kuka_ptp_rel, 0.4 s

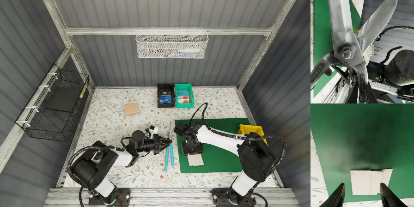R joints 44 99 64 -59 5 38, 208 -122 42, -1 -11 -99, 11 -99 11, 53. L joints -35 92 22 59 43 -93, 233 2 128, 20 -97 -16, 20 -12 97, 13. Camera -108 61 900, 61 2 -79, 0 -100 -2

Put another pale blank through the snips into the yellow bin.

R: PTP_REL {A1 -0.07, A2 0.74, A3 -1.28, A4 2.08, A5 0.08, A6 -0.05}
L: GRIP(0.0)
